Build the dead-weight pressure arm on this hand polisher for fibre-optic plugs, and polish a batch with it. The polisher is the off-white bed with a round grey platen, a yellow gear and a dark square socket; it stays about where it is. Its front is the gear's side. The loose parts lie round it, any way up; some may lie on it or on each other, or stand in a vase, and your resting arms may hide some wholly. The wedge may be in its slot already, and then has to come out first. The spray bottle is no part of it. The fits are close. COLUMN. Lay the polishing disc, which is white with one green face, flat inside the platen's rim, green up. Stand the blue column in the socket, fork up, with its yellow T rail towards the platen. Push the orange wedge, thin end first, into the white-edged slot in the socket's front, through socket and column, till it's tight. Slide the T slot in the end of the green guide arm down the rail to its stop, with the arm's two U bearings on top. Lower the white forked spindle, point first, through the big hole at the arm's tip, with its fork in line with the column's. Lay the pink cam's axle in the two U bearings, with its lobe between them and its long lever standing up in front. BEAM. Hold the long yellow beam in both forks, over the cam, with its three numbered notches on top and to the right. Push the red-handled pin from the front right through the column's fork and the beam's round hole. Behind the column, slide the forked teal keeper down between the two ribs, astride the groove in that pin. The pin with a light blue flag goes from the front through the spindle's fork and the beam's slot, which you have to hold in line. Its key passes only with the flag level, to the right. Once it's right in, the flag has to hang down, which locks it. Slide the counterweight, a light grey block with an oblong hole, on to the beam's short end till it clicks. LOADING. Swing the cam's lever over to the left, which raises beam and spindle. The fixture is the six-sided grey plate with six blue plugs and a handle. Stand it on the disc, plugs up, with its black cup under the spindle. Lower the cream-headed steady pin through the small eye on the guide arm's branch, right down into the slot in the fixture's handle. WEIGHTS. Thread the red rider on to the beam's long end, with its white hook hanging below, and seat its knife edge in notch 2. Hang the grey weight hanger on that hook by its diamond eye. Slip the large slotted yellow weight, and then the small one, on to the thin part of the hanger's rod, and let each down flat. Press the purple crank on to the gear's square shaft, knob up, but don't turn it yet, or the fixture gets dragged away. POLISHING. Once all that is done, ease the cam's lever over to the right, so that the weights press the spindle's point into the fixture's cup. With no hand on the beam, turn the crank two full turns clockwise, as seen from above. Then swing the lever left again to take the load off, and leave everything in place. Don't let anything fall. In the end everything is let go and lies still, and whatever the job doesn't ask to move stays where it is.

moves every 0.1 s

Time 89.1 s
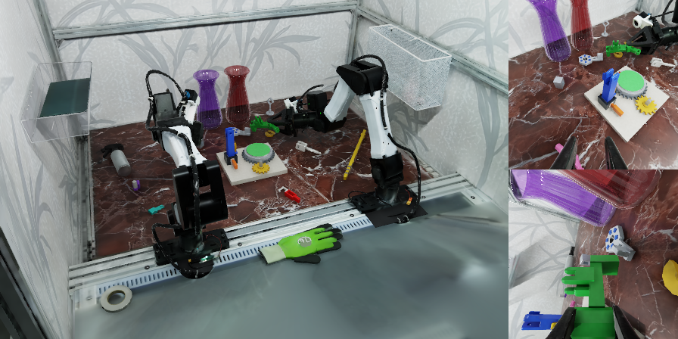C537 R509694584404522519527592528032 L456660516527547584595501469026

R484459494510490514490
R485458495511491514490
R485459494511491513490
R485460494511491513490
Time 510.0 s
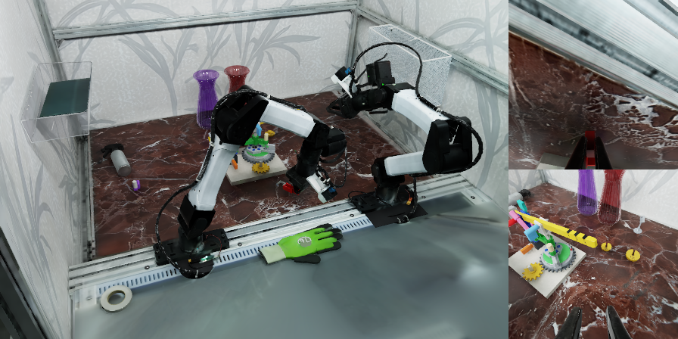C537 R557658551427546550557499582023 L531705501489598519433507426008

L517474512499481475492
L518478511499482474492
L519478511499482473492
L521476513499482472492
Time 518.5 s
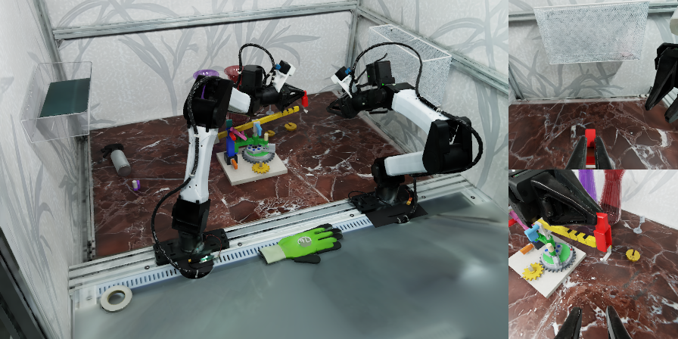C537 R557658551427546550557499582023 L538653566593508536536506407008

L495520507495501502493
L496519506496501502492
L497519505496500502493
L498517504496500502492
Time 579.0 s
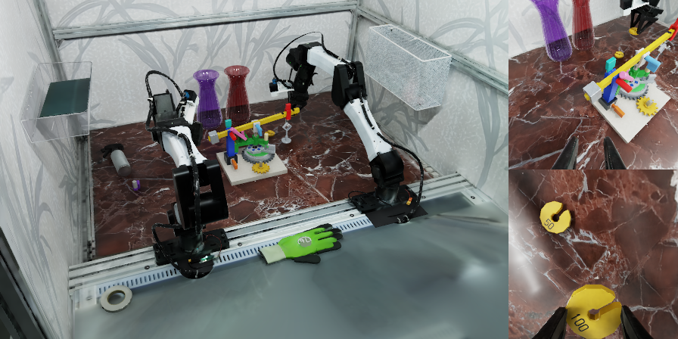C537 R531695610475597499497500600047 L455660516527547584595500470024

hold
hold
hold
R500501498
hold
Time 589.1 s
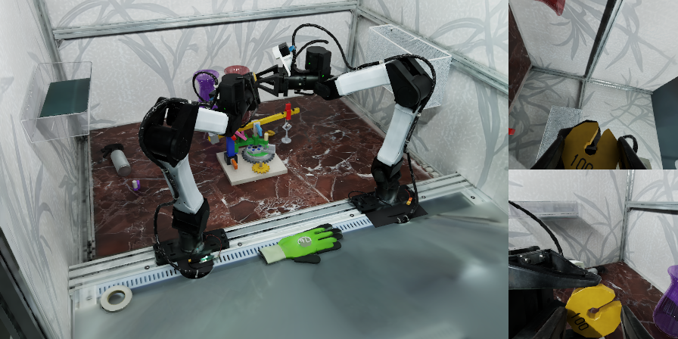C537 R497635551400500500500501600047 L496635552527494596475403502047

R500502500 L499501500500499501460
R500502500 L499501500500499501460
R500502500 L499501500500499501460
R500502500
R500502500
R500502500
R500502500
R500502500
R500502500
R500502500
R500502500
R500502500
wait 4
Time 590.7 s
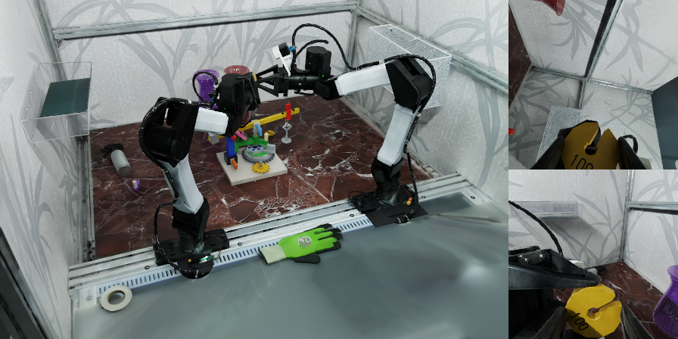C537 R497635551400500500500501600047 L496635552527494596475403502047

R500500500500500500515
R500499500500500500515
R504500501500500500514
R508500502
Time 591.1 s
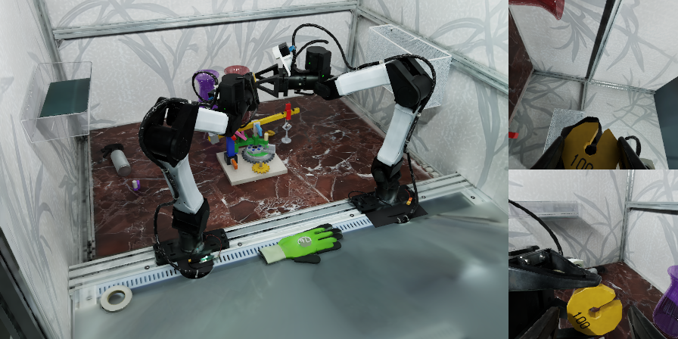C537 R497634551400499500500501600060 L496635552526495596478402501047

R510500501 L502500500499502497490
R511502501 L502500500499502496490
R514505500 L502499500499502496490
R516508499 L501499500500501497490
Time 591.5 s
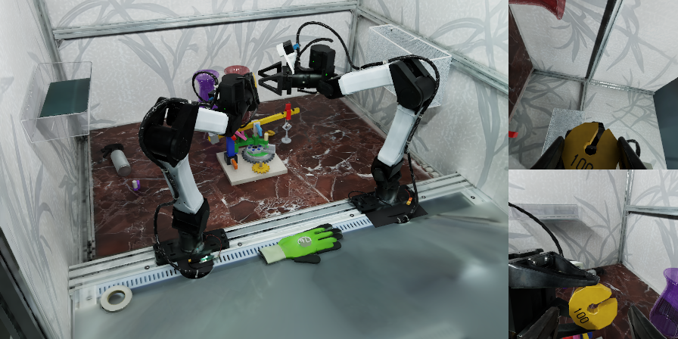C537 R500633551400498501501500600060 L496635552526495596477403501047

R516508499
R511507499
R509507499
R509509499498499498500
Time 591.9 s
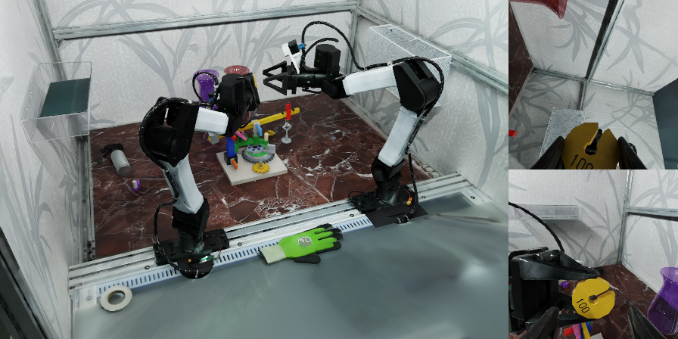C537 R504632551400498500500499600060 L496636552526495596476403502047

R510510499498500498500
R511509499
R511508499
R508508500498499498500
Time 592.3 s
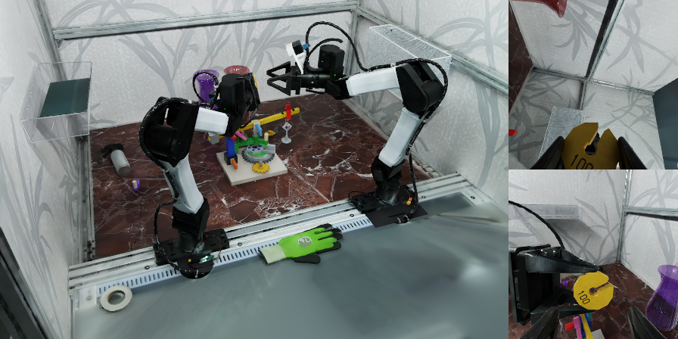C537 R507632551400497501501499600060 L496635552527495596475403502047

R505509500498499498500
R502510499497499498500
R502509500497500498500
R502509500497500498500
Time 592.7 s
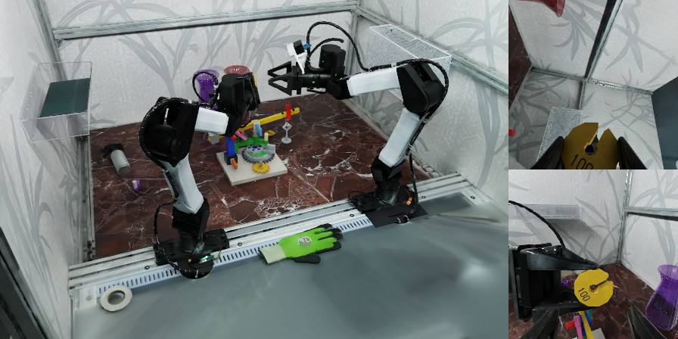C537 R507632551400498500500499600060 L496635552527494596475403501047

R502509500498500498500
R501507500
R501505500
hold
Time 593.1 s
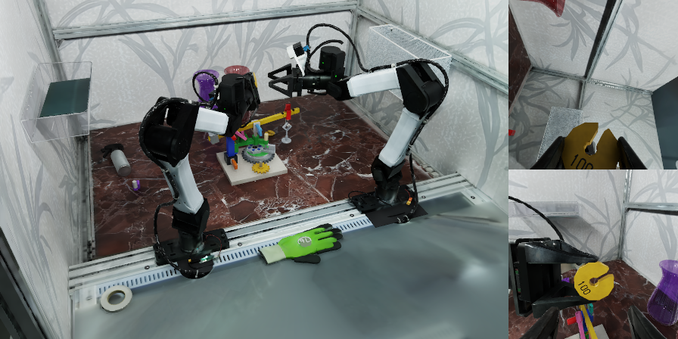C537 R508634551400499501501501600060 L496635552527494596475403501047

hold
hold
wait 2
R510504508500503497500
R521509517501507494500
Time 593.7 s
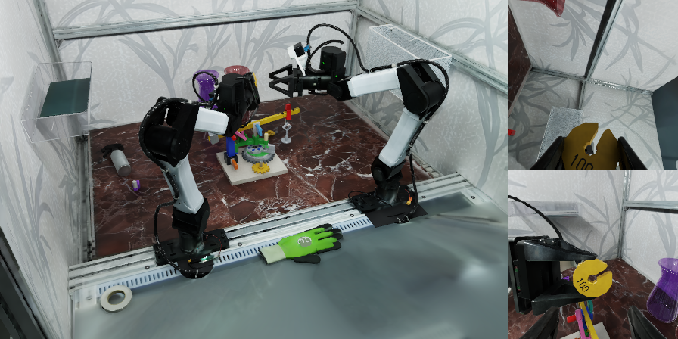C537 R509635552400500502502501600060 L496635552527494596475403501047

R531514522501510491500 L506504499498501503490
R535519520501510489500 L512508498496502506490
R532522517501509488500 L516510498494503508490
R533525513500508487500 L520514496492504511490
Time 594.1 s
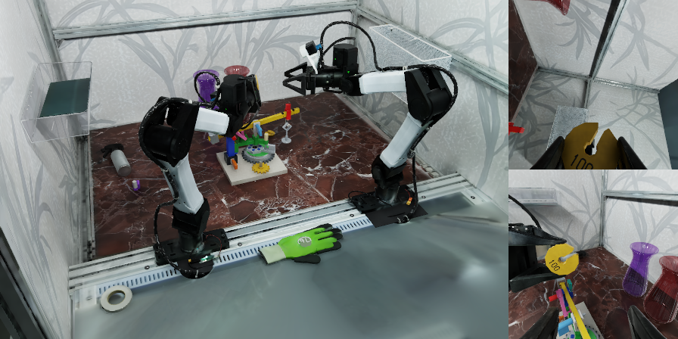C537 R521637560402509516515499599060 L498638551529499596480402505047

R535527511499508486500 L523514495491504513490
R535526509498507487500 L523512495492504514490
R537526505497507487500 L523516495490502515490
R538527501497506487500 L520522495489500516490
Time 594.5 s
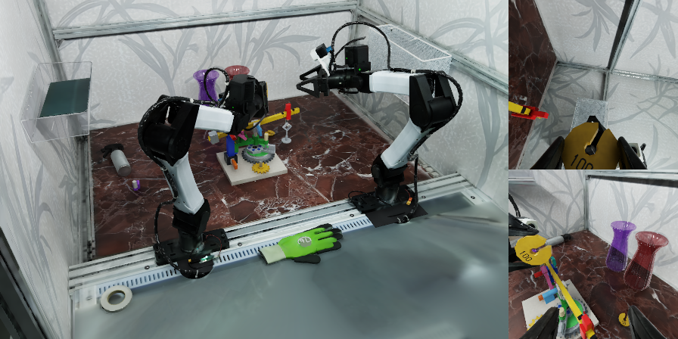C537 R534643564406520527527497596060 L506643549534511593493401514047

R537526498496506488500 L518525495488499515490
R537526494496505488500 L515529494487497515490
R537527490494505488500 L512531494487495515490
R535526488494505489500 L511530493488494515490
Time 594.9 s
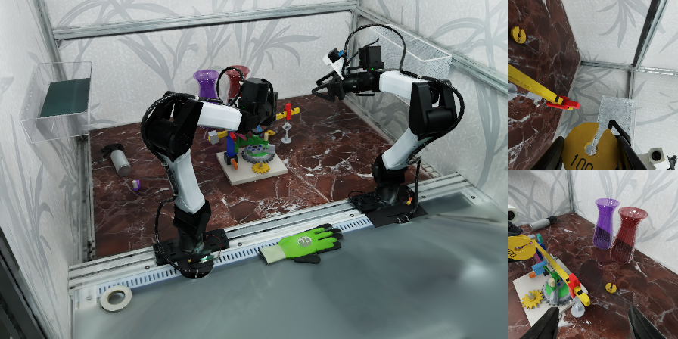C537 R547648565412531536536496593060 L513653547532527591507404526047

R535526483493504490500 L508531492489493516490
R534526479492504490500 L506531491489492516490
R533525478492503491500 L504528491490491516490
R530524473491503492500 L502527489492490517490
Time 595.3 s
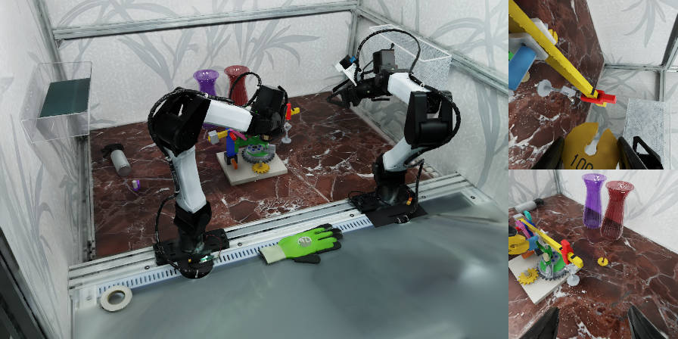C537 R560653561419541543545496589060 L517663543524541588520409537047

R529524468490503493500 L500528487493489518490
R524522468490502494500 L498525488494489516490
R512516475492499496500 L497526486495488519490
R502512483494496499500 L496525484496487522490
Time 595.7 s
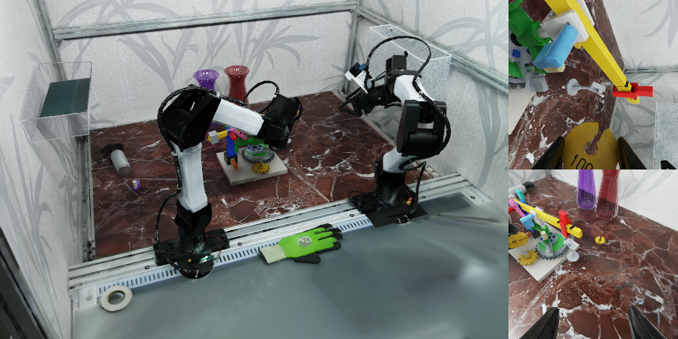C537 R568658554425549545550498586060 L520673539512549586533416544047

R497507489495496500500 L496523482498487525490
R497504493497497501500 L493521482500488527490
R497503495498497501500 L490516486503489529490
R497502497498497501500 L489511489505490530490
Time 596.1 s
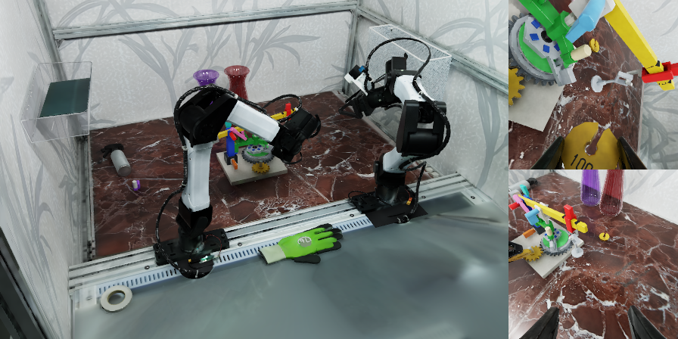C537 R568659553425550543549499587060 L523682533496552586549426547047

R497501497498498502500 L491505493506492531490
R497500498 L492501496507494532490
R498499499 L493498501507496533490
L494498505506498534490
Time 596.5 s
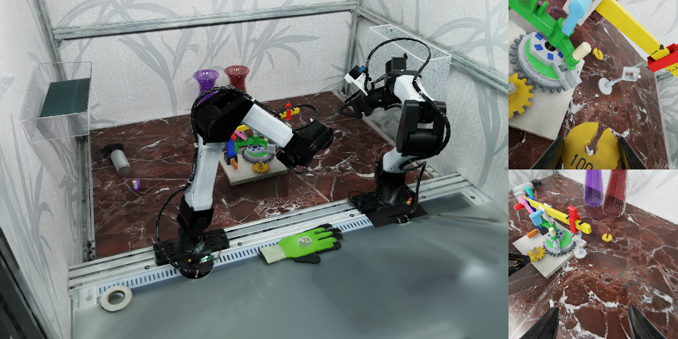C537 R567658552423549541548500588060 L524686533483545588565438545047

L494498512505499535490
L494497518503500535490
L495496525502501534490
L494494531501501534490
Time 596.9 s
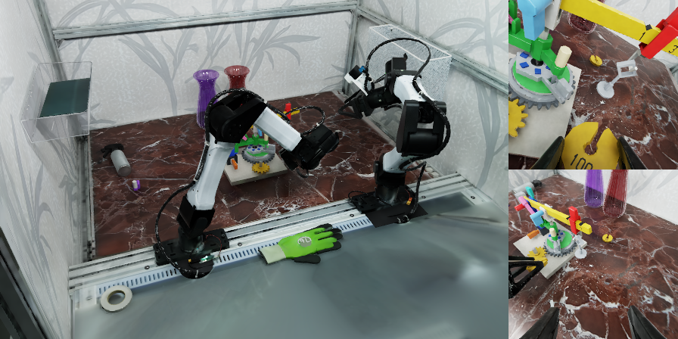C537 R567658552423549541547500588060 L526689539475539589581458541047

L492494534501500533490
L492495532500500531490
L493495524500500527490
L494494519500499522490
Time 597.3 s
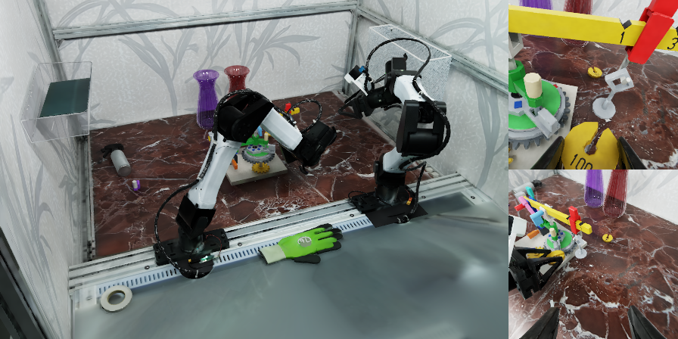C537 R567658552423549541547500588060 L525690548470533589590479538047

L494493516500498518490
L495493514501497515490
L493494512501497513490
L493496509500497512490
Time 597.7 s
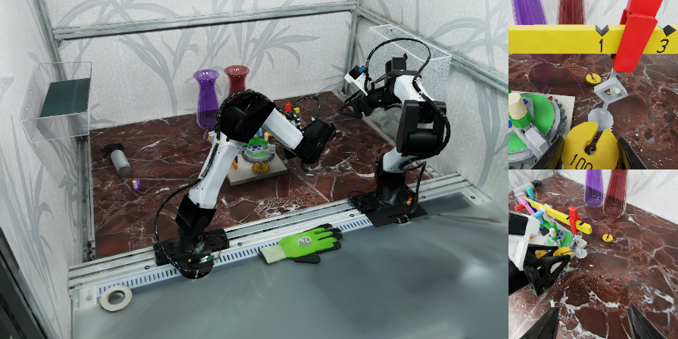C537 R567658552423549541548501588060 L525690553468531590592488537047

L493496509500497511490
L494496509500497511490
L494496509500496510490
L494497506500496509490
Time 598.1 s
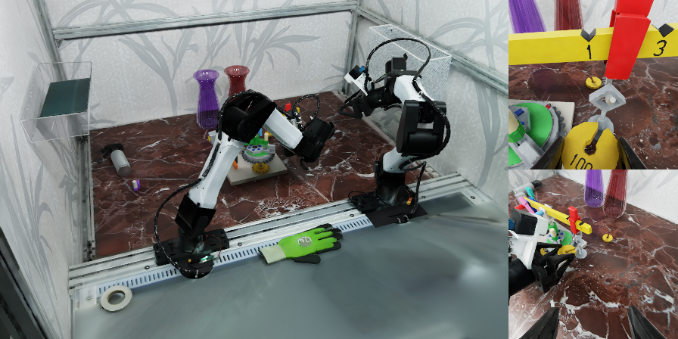C537 R567658552423549541548501588060 L525690556467530590593493536047

L494497503501496507490
L493497500501496506490
L493497500501496506490
L493498499501496506490
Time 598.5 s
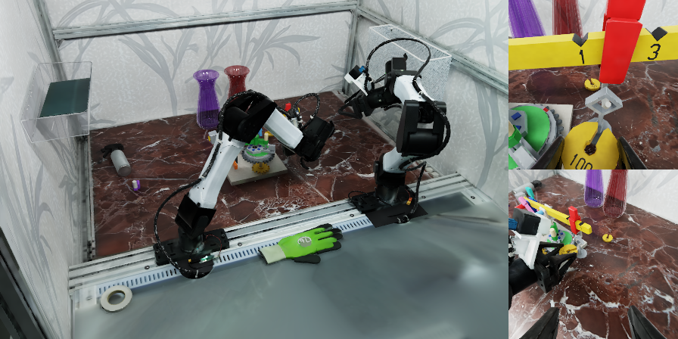C537 R567658552423549541548501588060 L525690557467529590593494536047

L493498499501496506490
L494498499500496505490
L496498499500497503490
L497498499
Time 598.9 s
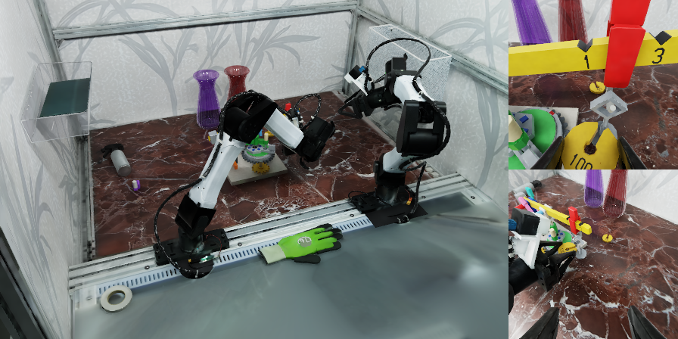C537 R567658552423549541548500588060 L524689557463527589592498539047

L498500499
hold
hold
hold
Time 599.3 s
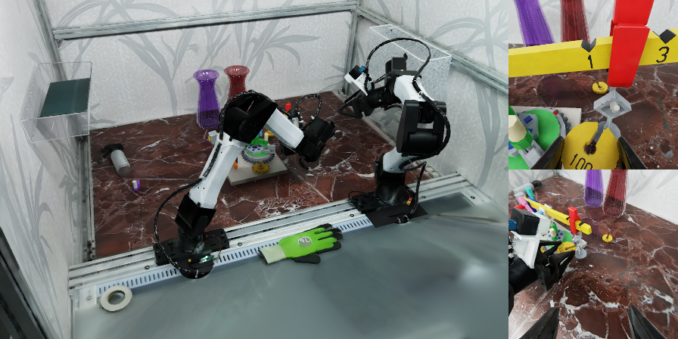C537 R567658552423549541548500588060 L523689556462527589592500539047

hold
hold
L501500502
L501500503499502499490
L502501504499503499490
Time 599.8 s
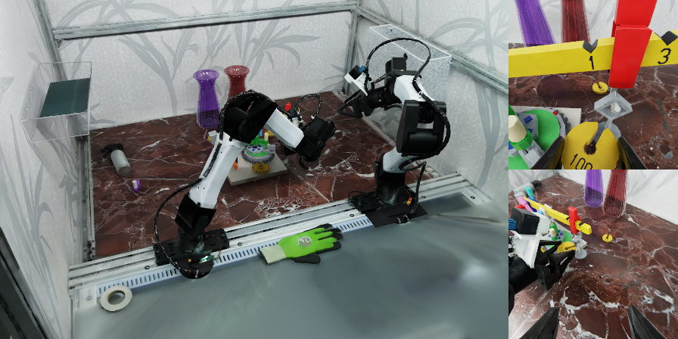C537 R567658552423549541548500588060 L523689557462527589592499540047

L503502504498504499490
L504502503498504499490
L504502501498504499490
L504502501499503499490
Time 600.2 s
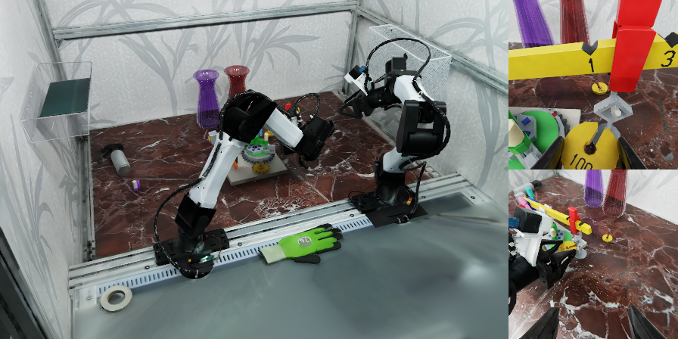C537 R567658552423549541548500588060 L523689557463527589592499539047

L504502501499503499490
L503501501499503499490
L503502500
hold
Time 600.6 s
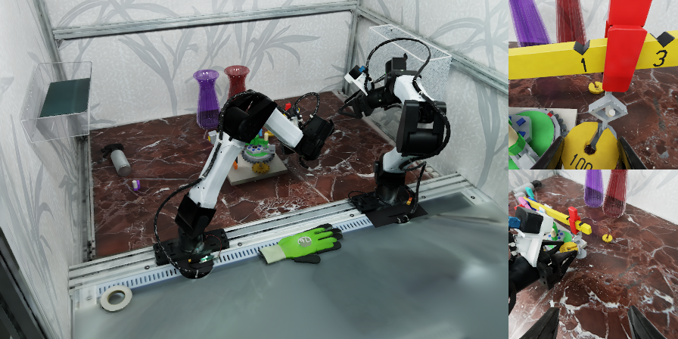C537 R567658552423549541548500588060 L524689558465528589593498537047

hold
hold
hold
hold
